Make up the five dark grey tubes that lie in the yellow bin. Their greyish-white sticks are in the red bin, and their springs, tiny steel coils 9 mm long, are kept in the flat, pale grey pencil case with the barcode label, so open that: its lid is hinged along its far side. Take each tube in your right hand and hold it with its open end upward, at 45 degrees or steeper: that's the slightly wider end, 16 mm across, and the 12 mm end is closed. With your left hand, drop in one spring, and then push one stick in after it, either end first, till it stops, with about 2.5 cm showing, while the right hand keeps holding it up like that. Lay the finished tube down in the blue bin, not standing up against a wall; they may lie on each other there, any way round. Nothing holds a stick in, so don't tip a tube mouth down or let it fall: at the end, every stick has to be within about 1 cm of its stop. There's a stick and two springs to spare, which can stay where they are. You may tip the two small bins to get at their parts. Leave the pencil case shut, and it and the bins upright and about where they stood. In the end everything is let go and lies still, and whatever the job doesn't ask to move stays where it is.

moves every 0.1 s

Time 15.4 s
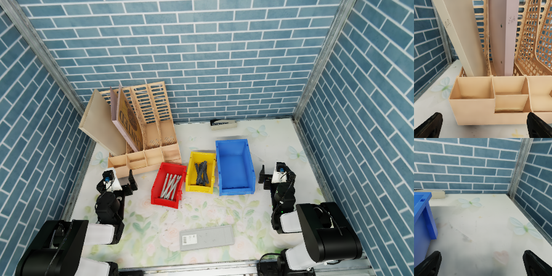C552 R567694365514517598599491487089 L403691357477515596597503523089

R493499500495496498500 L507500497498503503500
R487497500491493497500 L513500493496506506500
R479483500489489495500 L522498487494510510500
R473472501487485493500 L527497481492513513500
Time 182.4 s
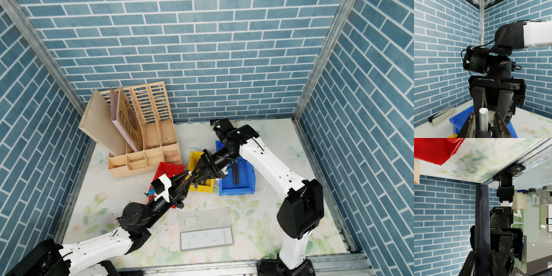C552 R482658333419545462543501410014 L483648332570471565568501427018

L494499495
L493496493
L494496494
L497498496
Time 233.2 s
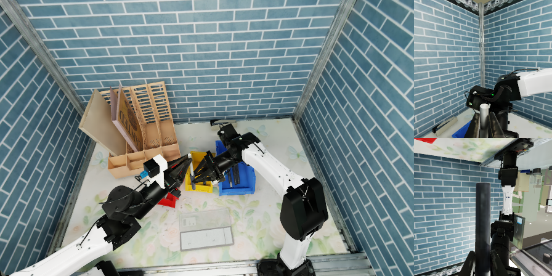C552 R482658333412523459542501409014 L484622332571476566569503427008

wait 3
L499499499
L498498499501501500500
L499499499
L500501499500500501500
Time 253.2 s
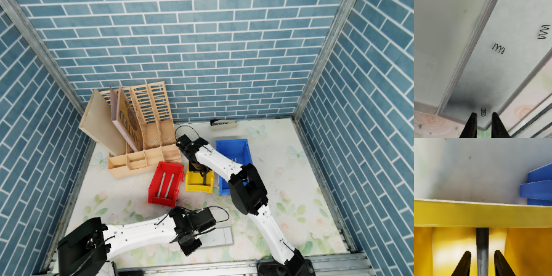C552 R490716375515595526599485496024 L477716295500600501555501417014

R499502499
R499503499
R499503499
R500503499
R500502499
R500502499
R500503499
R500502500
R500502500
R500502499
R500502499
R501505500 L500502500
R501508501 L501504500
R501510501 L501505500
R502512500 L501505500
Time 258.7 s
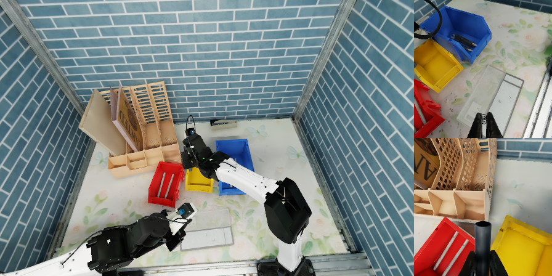C552 R473681373458567561590521538014 L481672304560562550557511419003

R476452494524488518490 L504456520513502479500
R478452491525488518490 L502454521514502478500
R482456489522489516490 L501458519513501480500
R483453486523489517490 L500452520514501479500
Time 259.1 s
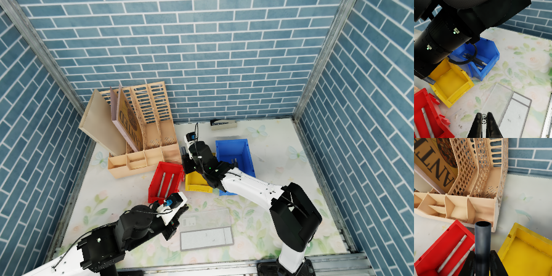C552 R471678370446552567584524549014 L479663312568545558561509421003

R484450483524489517490 L500448520515501478500
R486453482522490516490 L498452520514501480500
R488451478524489516490 L499452523514500479500
R491449475526488517490 L501453527513500478500
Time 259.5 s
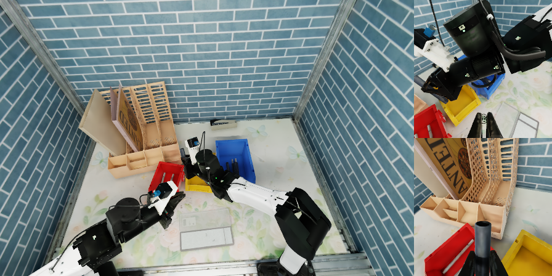C552 R471675366438539568579523557014 L477655318571531563565507424003

R493453477522490515490 L502460523512500481500
R494449473524489516490 L502460525512500481500
R496446469526489517490 L502456526512500480500
R497452471523490515490 L500458523511500482500
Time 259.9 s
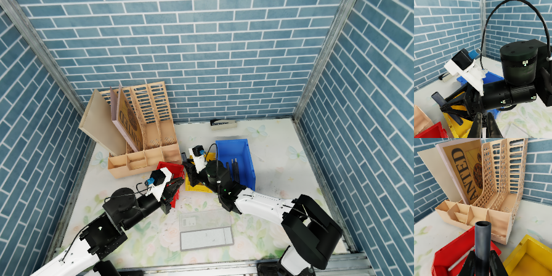C552 R473672357430522568571520567014 L476649329571516568569502427003

R499450468524489515490 L501463516510501485500
R502447464526489516490 L503466509510502487500
R502453467523490514490 L503469505509502490500
R504452465523491514490 L502474503508501492500
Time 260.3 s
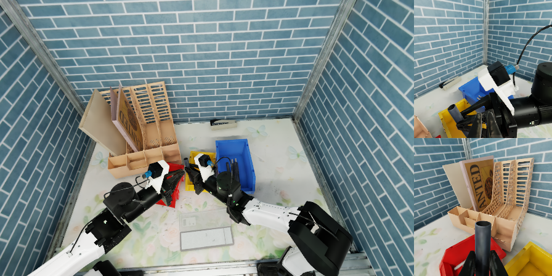C552 R476667350424506565565514574014 L476646333572509568569500427003

R505452466523491514490 L500476500507501493500
R508456464522491513490 L499476500507501494500
R504460472518493511490 L499479499507501495500
R503464475516494510490 L499479500506500495500
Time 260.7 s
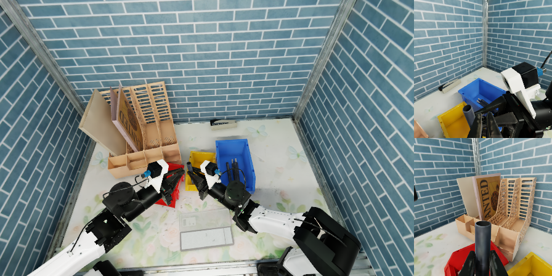C552 R479663344422494562561509579014 L476644333573507568568500427003

R503470476514494509490 L500482499506500496500
R504475476513494508490 L499485499504500497500
R503476477512494507490 L499489499503500498500
R502475479512495507490 L499492499
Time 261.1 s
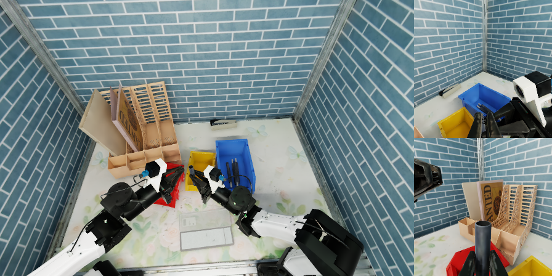C552 R481661340420488559559505581014 L476641333573502568568501427003

R502475481511495507490 L499494499
R502477481510495507490 L500496500
R502479481509496507490
R502480481509496507490
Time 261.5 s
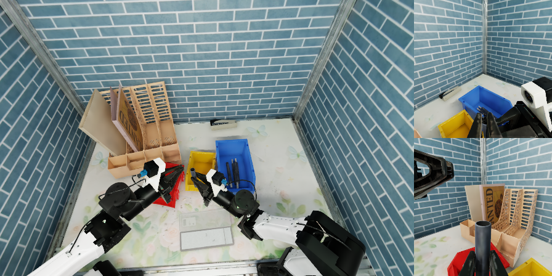C552 R483661337420484558558502581014 L476639333573500568568501427003

R501479484508496506490 L500502500
R501478488508497506490 L500502500
R500478489507497506490 L500502500
R499480490506497505490 L500502500
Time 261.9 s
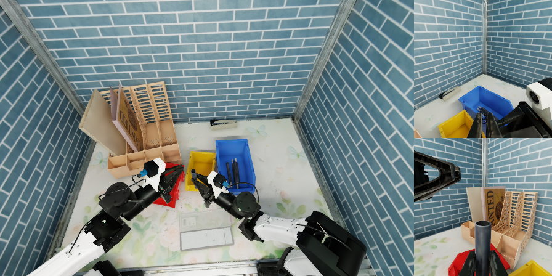C552 R483660336420482557558501582014 L476639333573500568568501427003

R499482490506497505490 L500502500
R499483490505497505490 L500502500
R499485491505497504490 L500502500
R499490494503497503490 L500502500
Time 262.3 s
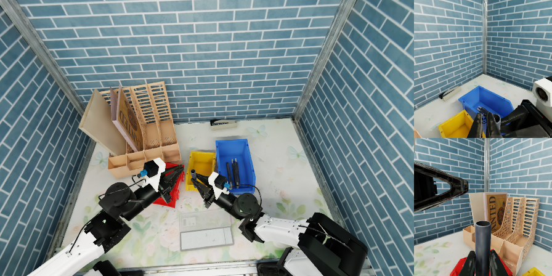C552 R483656334419477555556500583014 L476639333573500568568501427003

R499495497 L500502500
L500502500
L500502500
R500503501 L500502500
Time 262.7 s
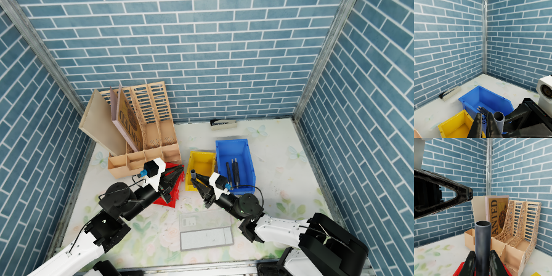C552 R483655333419475553555499584014 L476639333573500568568501427003

R500503501
R500503501
R500503501
R500503502
R500502501
R500502501
R500502501
R500503501
R500502501
R500502501
R500502501
R500502501
R500502501
R500502501 L504499500501499499500
L509498501501498499500
L517500501
L523500501501499498500
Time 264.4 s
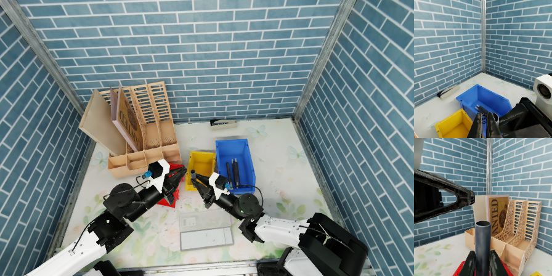C552 R483655333419476553555500584014 L480641333574502568568501426003

L519502502501499498500
L512503503502498498500
L505501503502498498500
L503502502502498498500
